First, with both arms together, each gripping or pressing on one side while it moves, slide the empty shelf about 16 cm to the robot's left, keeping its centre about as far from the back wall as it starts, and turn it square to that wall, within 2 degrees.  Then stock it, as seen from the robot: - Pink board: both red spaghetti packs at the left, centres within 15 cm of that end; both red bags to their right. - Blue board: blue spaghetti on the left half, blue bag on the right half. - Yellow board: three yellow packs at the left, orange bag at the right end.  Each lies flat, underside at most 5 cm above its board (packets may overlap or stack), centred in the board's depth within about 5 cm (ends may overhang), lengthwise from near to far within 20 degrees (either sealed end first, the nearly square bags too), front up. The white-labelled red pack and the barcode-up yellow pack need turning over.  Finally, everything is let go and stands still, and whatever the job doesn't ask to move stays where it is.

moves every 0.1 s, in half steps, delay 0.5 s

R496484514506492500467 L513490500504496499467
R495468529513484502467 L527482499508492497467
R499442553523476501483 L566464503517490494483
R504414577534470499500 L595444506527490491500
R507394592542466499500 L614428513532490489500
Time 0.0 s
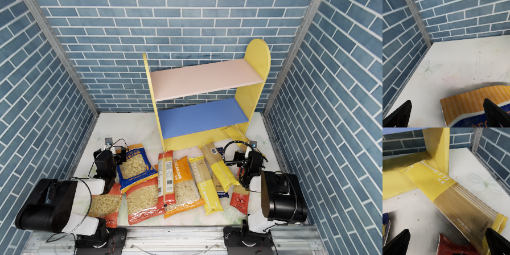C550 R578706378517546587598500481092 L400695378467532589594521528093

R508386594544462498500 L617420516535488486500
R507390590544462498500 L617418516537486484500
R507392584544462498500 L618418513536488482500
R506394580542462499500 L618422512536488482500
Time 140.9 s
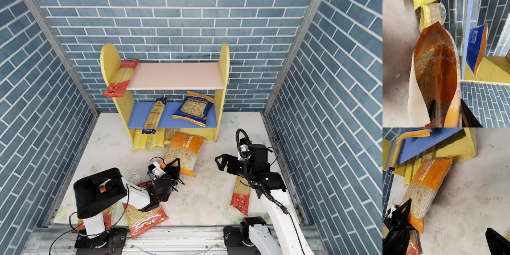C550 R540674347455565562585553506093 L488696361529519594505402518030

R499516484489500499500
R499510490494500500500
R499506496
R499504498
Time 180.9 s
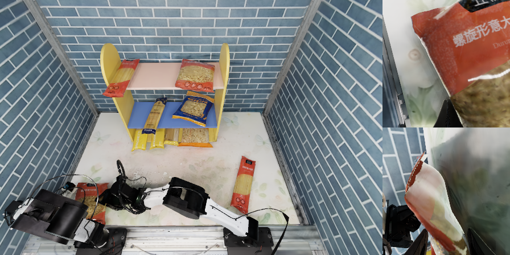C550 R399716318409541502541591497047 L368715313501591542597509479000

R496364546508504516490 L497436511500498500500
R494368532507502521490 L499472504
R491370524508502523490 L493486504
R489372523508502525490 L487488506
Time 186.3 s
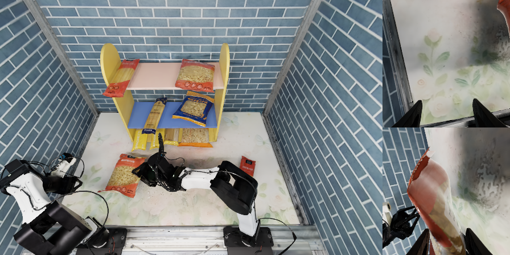C550 R443690341415547525543588482044 L380686332509590543599498484073

R638460515494544494490 L664420551536456412500
R640464515494544494490 L670412530531464401500
R641466512491542492490 L668406499521472392500
R641470512491542492490 L668400478512478384500
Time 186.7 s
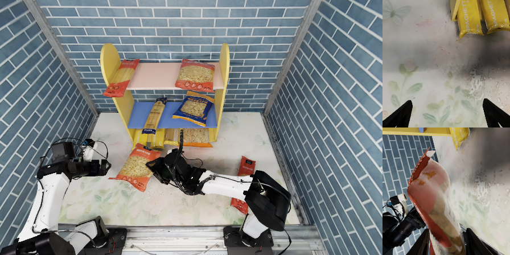C550 R461677342419542541536590477043 L404684350514582556599485498091

R638472509491542492490 L657390452500486378500
R633468508494540494490 L651388429488496373500
R614468506494536496490 L626392422484502383500
R599472505495530497490 L606396427485504391500
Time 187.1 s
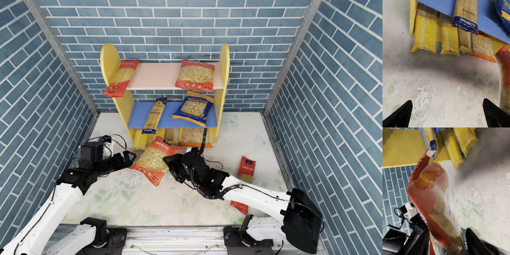C550 R480667343427542555530591470043 L435676353536565567586448504091

R567478505497522497490 L569416454493500420500
R546476506497516499490 L542434475499498446500
R527478504500512500490 L515446499505494465500
R518476504501510502490 L501460510506492475500
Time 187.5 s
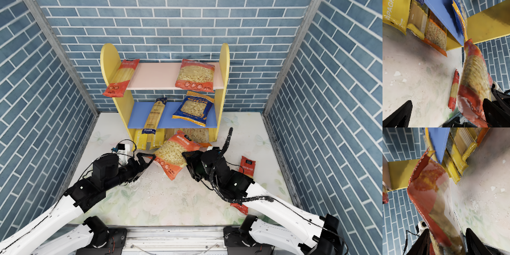C550 R499659344438542566524591465043 L464666341566541563548412508091

R516474505503508501490 L497470509507494483500
R515474506503508501490 L497476509508494487500
R515474506503508501490 L497478509509494489500
R515472506503508503490 L496478508511494488500
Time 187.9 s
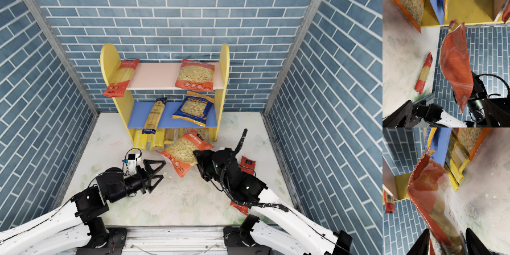C550 R508658344444544571522590462043 L478659331579523556518403514091

R513474506503508503490 L498478507509496489500
R510484505503506501490 L499478503508498491500
R506496504 L500478500506500494500
R503504501 L500484500504500494500
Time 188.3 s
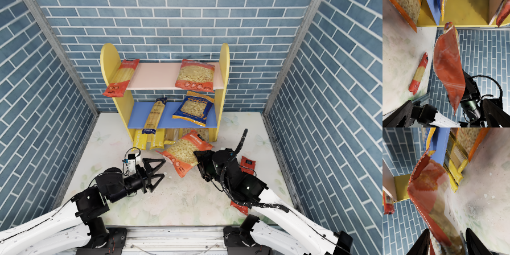C550 R508658344445544571522589461043 L478657331579521557514402516091

R502506499 L500492500
R500504500
hold
L499506498
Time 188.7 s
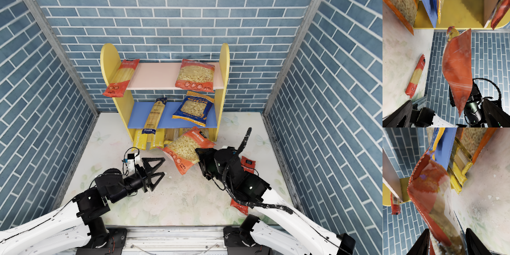C550 R510654345446542573519591462043 L478656332579517559511401513091

L499506498
L499504498
hold
L500504500
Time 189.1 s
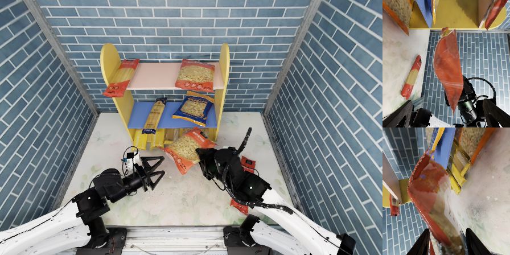C550 R510655345447543573520590461043 L478654332579513560508401511091

L511494507502500499500
L520482515505500496500
L542478532506500494500
L561468545508500491500
L573464556508500491500
L576458557509500489500
L557460546509500489500
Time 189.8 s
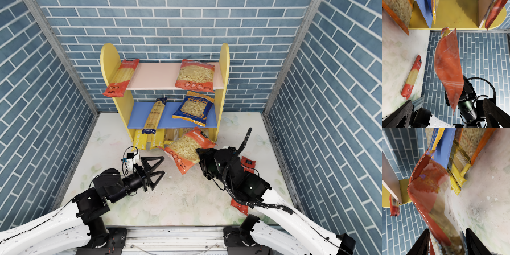C550 R510655345447543573520590461043 L478654332579513560508401512091

L543472534506500492500
L521472518506500494460
L510472511506500494460
L504468507506500494460
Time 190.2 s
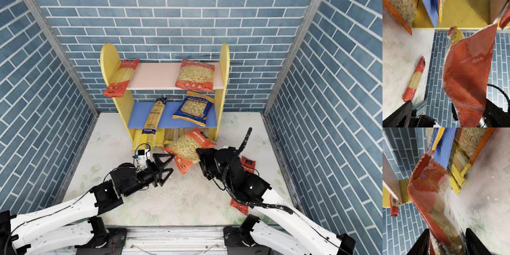C550 R510655345447543573520590461043 L488659339579518559512402514091

R498496501 L501484504502500499460
R499494503 L499490503500500500460
R501494502 L499492503501500502466
R501496502 L498492501501500502466
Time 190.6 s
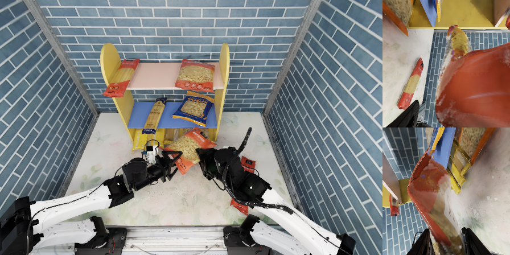C550 R510655345447543573520590461043 L494659343579517559511402514063

R501496502 L498492501501500502466
R500496500501502502538 L498492501
R500496500501502502538 L498492501
R502498499501502502531 L498492501
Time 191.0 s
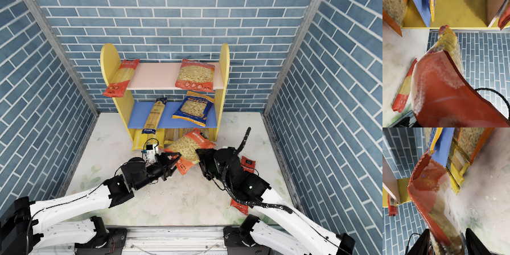C550 R510656345447544573521590461043 L494657344579514560509401512034

R505514496494500496500 L498482501
R510514491494500494512 L498480501503504497490
R514516485493500492512 L498478501504506494490
R522512476493502492507 L492472507506508494490
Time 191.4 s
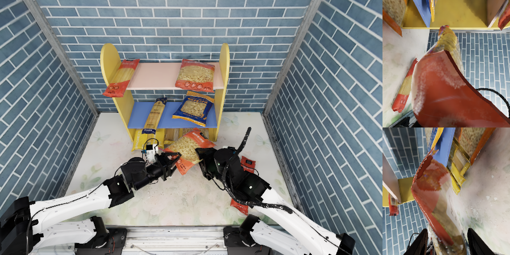C550 R510654345446542573519591462063 L494658343579515560509401513034

R527514468491502490500 L485464511508508491490
R530522463487502487500 L477460518509508489490
R529538459483498480500 L472450522512506485490
R532570458477496470500 L466424526517500482490
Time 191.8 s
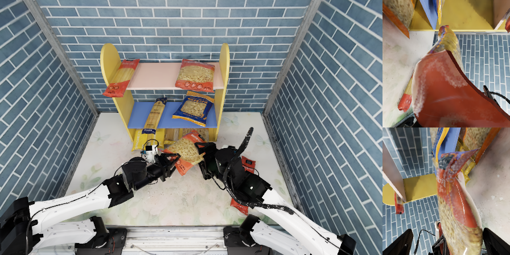C550 R510652345446539574517592464088 L492660344577520560513402516034

R535588459474494460500 L465406527520494479490
R557616468472492442500 L463358516528484476490
R575634477472492427500 L463312510533476472490
R595650487470492417500 L461260502540472468490
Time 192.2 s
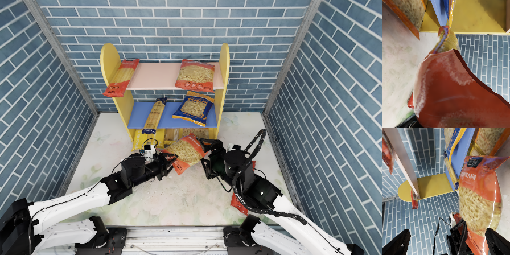C550 R513643342444529578509595471092 L489665347577527558518404521034

R597660487467490412500 L456224500547466463490
R595660481465486413500 L452224495546466461490
R589662477463484415500 L448244494542466463490
R586668474456480418500 L449284511536464469490
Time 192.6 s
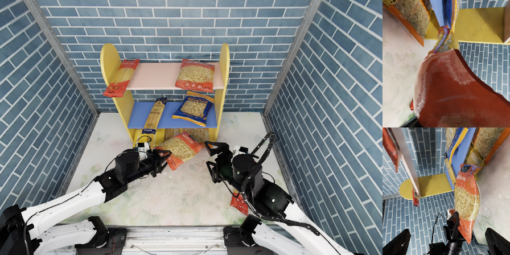C550 R519642339447532579514595472092 L482663350574529561519404523034

R584674472451478422500 L449312525531462473490
R577676472444474426500 L456342551525460475490
R572680470437470430500 L464364569522460478490
R565684468427468433500 L468390593521460480490
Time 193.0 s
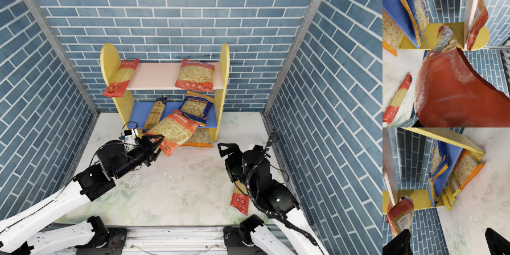C550 R536651343466546582541586469092 L478632349568512572507401510034

R564682464423466439500 L463406611519456481490
R563680460418466443500 L463414624519454481490
R567676455418470445500 L464410626521454480490
R557662449423474452500 L469408622523458480490
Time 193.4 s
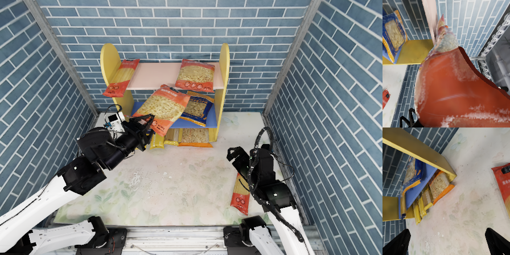C550 R551663346485559579567565464092 L474610354556500583500400500034

R549648446428476461500 L471408617525460479490
R536616442441482473500 L482426605521470480490
R523600437446488484500 L494446597518478484490
R508582430453492492500 L506474580514486485490
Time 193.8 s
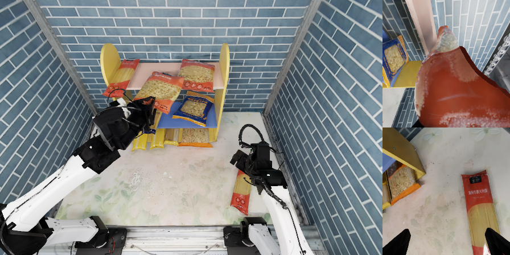C550 R563681350500578562585533459092 L472608373538504593504400502034

R501572426457496497500 L514492569510492484490
R498566423458498501500 L510500549508494485490
R495566422458498501500 L509500539508496485490
R495566422457498504500 L508506525504500488490
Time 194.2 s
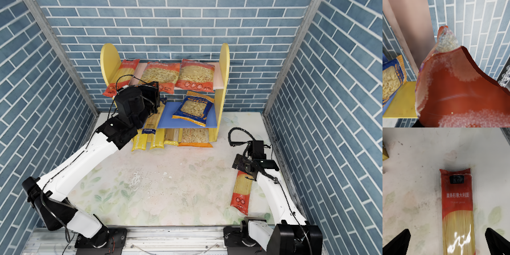C550 R570694352512588547592508462092 L471608394521505598505400504034

R495566422457498504500 L507520521501500489490
R494560426461498502500 L506522517499500490490
R495544434467500502500 L506524517499500492490
R496528449473500502500 L506524517500500494490
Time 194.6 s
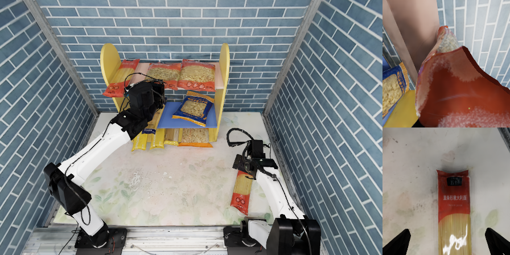C550 R571696353514588546593504463092 L473614405516509598505400508033

R496516461480500502500 L506522517500500494490
R497512472486500503500 L506522517500500494490
R498506480490500501500 L506522517
R498502488 L506522517
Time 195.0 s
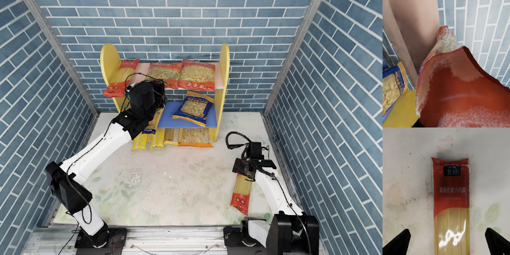C550 R571701349514591538593501464092 L473614406516508598503400508033

R498500494 L505520515
L506520511
R499496503 L506518506
R499496504 L505518503
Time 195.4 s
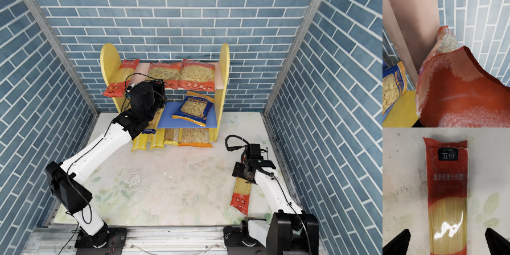C550 R571703344513594531593499464092 L473615406516507598503400507033

R499496504 L504516501494502502490
R499496504 L504516501494502502490
R499496504 L503516501494500502490
R499496504 L503516501494500502490
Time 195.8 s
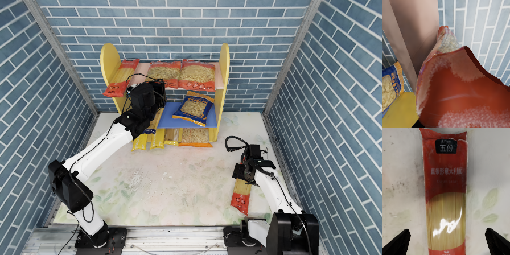C550 R571704342513595528593498464092 L473615408515505599500400505033

R499496504 L504516501494502502490
R499496504 L503516501495500504490
R499496504 L503516501495500504490
R499496504 L503516501495500504490
R499496504 L503514501495500504490
R499498504 L503514501495500504490
L503514501495500504490
L503514501495500504490
L503514501495500504490
L501514502495500504490
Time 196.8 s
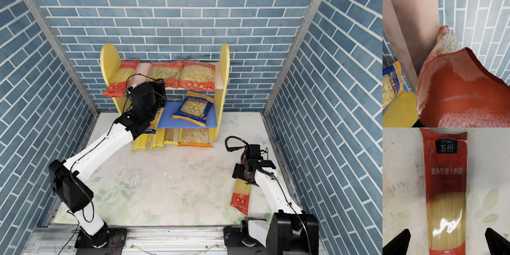C550 R571704343513595528593498464092 L473615408516505599499400505033

R500510506501500502500 L500512500495500504540
R497520511499498504500 L500512500495500504540
R497546511496498506500 L500510500497500503540
R499568509491500505500 L501536504490500509513
R502580499491500503500 L501544504487500511508
R502582493492500501500 L504550505485500511500
R503564491 L503554497485500513500
R504550492 L503558491485498513500
R504538492498500501500 L501562470484498514500
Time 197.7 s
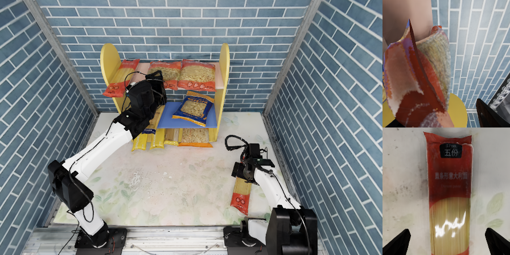C550 R570706345511595528593500464092 L473611407516500599495400501077

R503534491 L501564451484496514500
R500536487 L499560435482496516500
R499538485494500502500 L489490423503494503500
R499532484492500503500 L481474405506494504500
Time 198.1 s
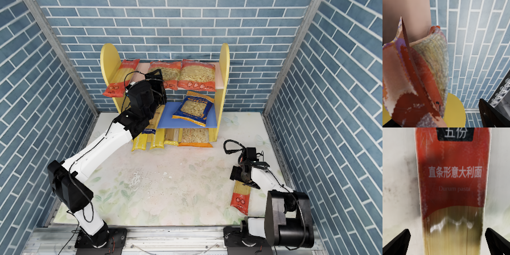C550 R570716345510596525593499464092 L473610407516499599494400500081

R496524482492500503500 L480472401507492502500
R496518482494500502460 L479468398510492499500
R498516482494500502460 L475458392517490494500
R496514480493498504460 L477460394525490485492
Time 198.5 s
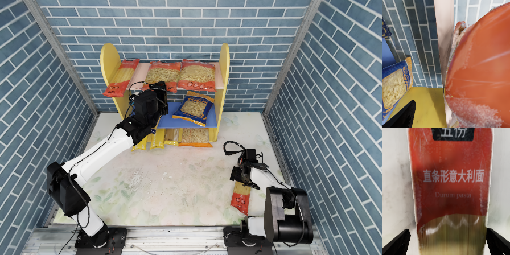C550 R571719346512596526593498464092 L475623402517511598500401511083

R496514480492498503460 L481468399529490480492
R498512480492498503460 L488490413530492477500
R497510478492498501460 L496502423529492473500
R498498475490500501490 L496504425529492472500
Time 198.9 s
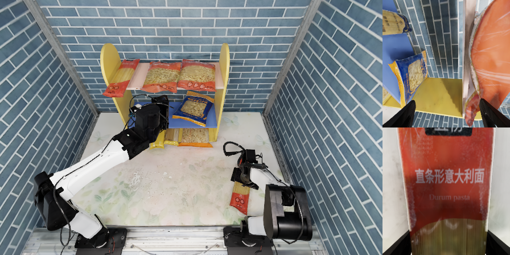C550 R571720346512596525593498464080 L477631388518520596508402519083

R498488473488500502490 L496496423529492467500
R491458473488502502490 L491490421529490465500
R486428477488504502490 L484490421528490463500
R467402496496510501490 L479492418526488464500
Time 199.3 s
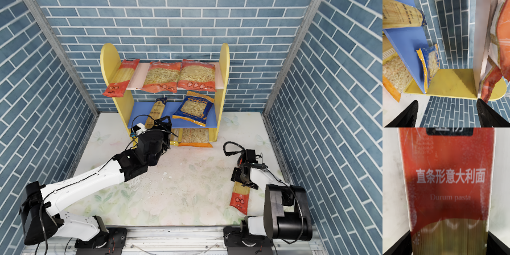C550 R571720346511596525593499464079 L480645371520522595514403520075

R449388513502514499490 L474496416523488463500
R422398519502520499490 L474492416521488461500
R409410518498526501490 L474494416518486460500
R390428518494532500490 L489490422516486459500
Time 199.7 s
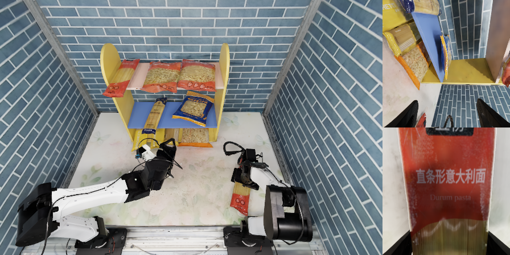C550 R570718343511597521593498463079 L483663357524522595518403518075

R379440521492534501490 L503494427513488462500
R373448523491534499490 L526496439510488465500
R375448524493534498490 L541492446506488468500
R395456520492532496490 L553482462505488471500
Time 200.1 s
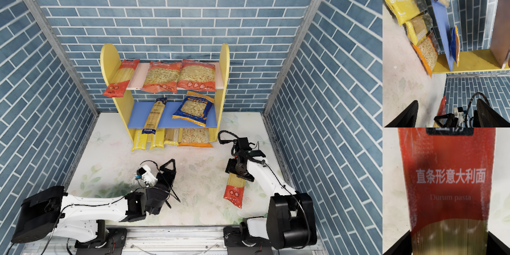C550 R559702348508597523593501462079 L483676341527519594518403514075

R413464516491528492490 L564466470505490471500
R451482506492522490490 L547462484504490475500
R478496499492514488490 L528466491504490482500
R507498489494510487490 L508462499505490484500
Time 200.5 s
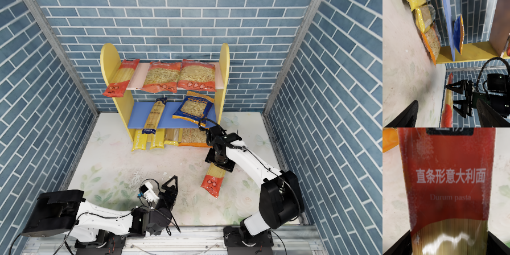C550 R535692355506598519590503456079 L488685328531516594516402511075

R516494491496506487490 L503458501507490483500
R516488492501504489490 L499454503507490483500
R513486496501502491490 L499452503506490481500
R513488496501502491490 L499450503506490481500
